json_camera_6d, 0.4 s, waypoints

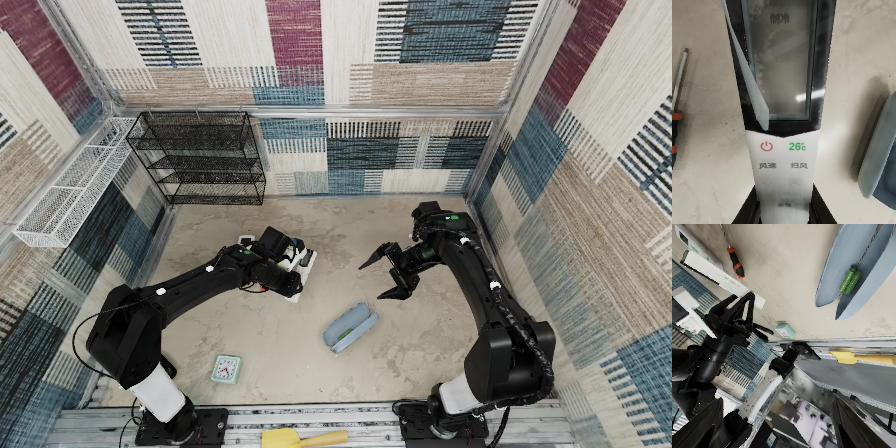R 87 132 735, -73 48 48, 53 85 -4, 76. L -114 174 878, 38 41 83, 84 22 -50, 28. Camera 890, -1 -64 -77
{"right": {"position": [0.087, 0.132, 0.735], "rotation": [0.421, -0.228, 0.878, 0.532, 0.846, -0.036], "gripper": 0.076}, "left": {"position": [-0.114, 0.174, 0.878], "rotation": [0.386, -0.886, 0.256, 0.840, 0.223, -0.495], "gripper": 0.028}}

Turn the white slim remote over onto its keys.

{"right": {"position": [0.087, 0.132, 0.735], "rotation": [0.420, -0.227, 0.879, 0.531, 0.847, -0.035], "gripper": 0.076}, "left": {"position": [-0.124, 0.145, 0.865], "rotation": [0.392, -0.901, -0.188, 0.696, 0.424, -0.580], "gripper": 0.016}}
